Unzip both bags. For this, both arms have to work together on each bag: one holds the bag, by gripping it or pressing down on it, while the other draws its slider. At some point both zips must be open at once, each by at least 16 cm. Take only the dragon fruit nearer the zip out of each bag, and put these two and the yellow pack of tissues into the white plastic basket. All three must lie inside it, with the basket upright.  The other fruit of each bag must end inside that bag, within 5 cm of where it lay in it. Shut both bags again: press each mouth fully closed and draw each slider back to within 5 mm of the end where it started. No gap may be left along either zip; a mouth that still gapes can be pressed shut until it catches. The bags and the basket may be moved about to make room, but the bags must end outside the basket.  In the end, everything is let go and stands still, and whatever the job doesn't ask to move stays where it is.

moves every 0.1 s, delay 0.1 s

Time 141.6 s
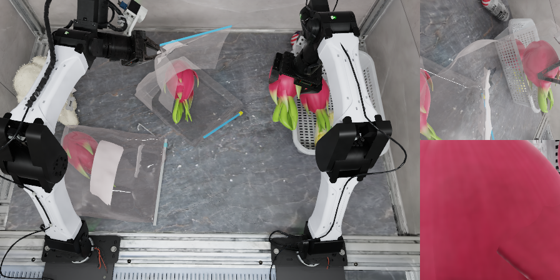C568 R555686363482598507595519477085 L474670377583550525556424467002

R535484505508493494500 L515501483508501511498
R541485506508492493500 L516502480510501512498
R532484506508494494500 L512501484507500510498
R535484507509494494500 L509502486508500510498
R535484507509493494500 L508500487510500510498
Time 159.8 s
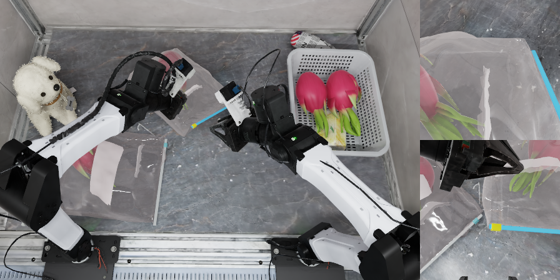C568 R505683332431561538565531569029 L484697361550571550570501429002

L502500498
R496514499 L491499506499501499498
R492527499 L480498514499502499498
R489541498 L470497521499503499498
R487550495 L466496524499503499498
R489534495 L468495522498505499498
R493515497 L472494519498506499498
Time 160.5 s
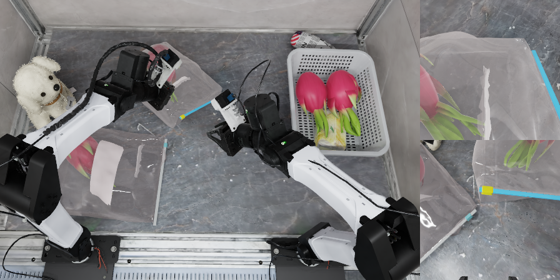C568 R503694332432563538566531569029 L474697369549571550571501430002

R496502499 L473493518499507498498
R497502497 L473492518499506498498
R499505495 L483492511500505498498
R499506494 L494492504500505498498
R500507493 L503492498500505498534
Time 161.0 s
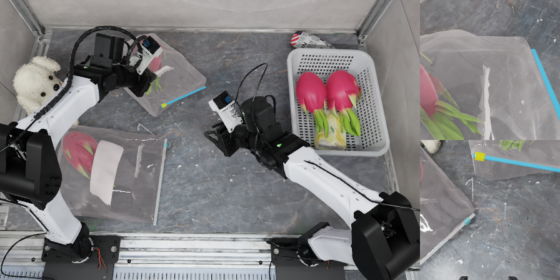C568 R501695333431560540566530569029 L462697377550572548570500428002

R500505495 L505492498500504498534
R500502497 L505491499501503498522
L504491500501502497500
L504491501501502497500
L504491501501501497500
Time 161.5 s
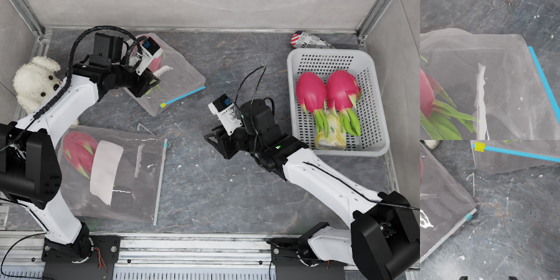C568 R501696332431561538566531568029 L462697377550573546568500427034

L496481494501501497500
L489470487502501498500
L484461481502501498500
L485456472504501498500
L490453466507502497500
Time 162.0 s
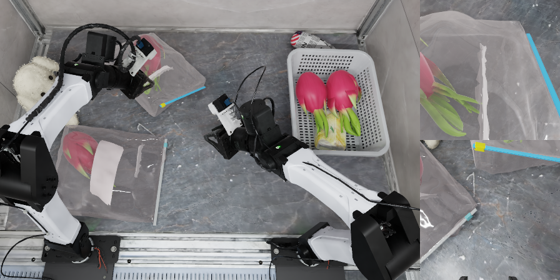C568 R501696332431561538566531568029 L457695373549576542569496428034

L495456463507503497500
L498466460507503497500
L501474459507503497500
L502481458506502497500
L503482459506501497500
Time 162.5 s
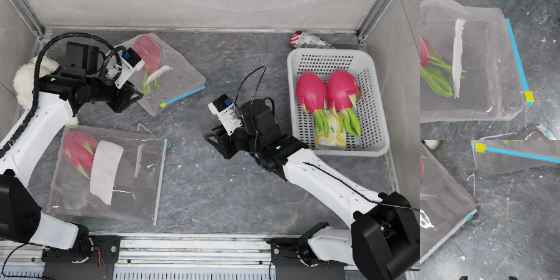C568 R501696332431561538566531569029 L453687357549576542569496428034

L503483460506499497500
L504485466506499497500
L504487471502493498500
L503489475499487499500
R495506501503494499500 L501493474495482499500
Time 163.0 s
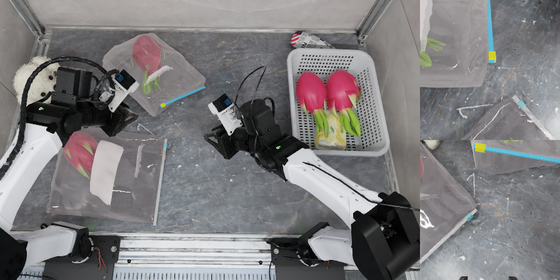C568 R501696332431561538566531569029 L451686341547577542571495430034

R488512502506487497500 L499496472494478500500
R483517503508481497500 L496498471493476500500
R478520504509478497500 L495499470493476500500
R476514505512476498500 L493501469492475500500
R474508507514475500500 L493502468492474500500
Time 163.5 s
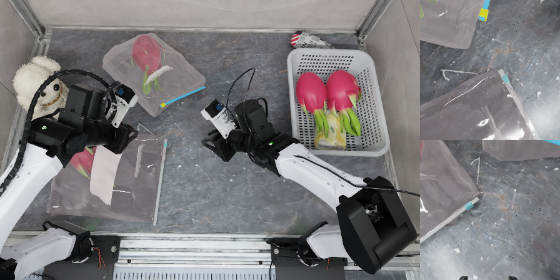C568 R498704331430565530557526578029 L451688329534585540585490449035

R473507507514474500500 L493503467492474499500
R474509506513475500500 L492503468493475499500
R480506503510480500500 L493500478497480499500
R482506501509482501500 L495499482498482499500
R484505501508484501500 L496499484498484499500
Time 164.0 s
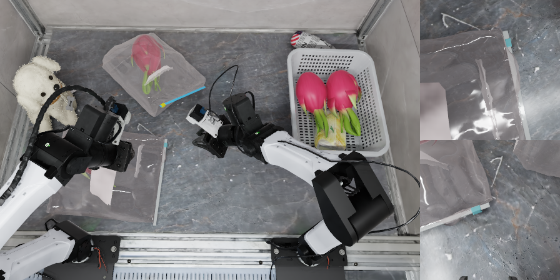C568 R491708334426564520536514592029 L449691316521591534596488473035

R484507502507485500500 L497499484499485498500
R486508501505486500500 L497498486500486498500
R490506500503489501500 L498496492502490498500
R491507499502490500500 L499495498503493498500
R491508498502490500500 L501495502505496497500
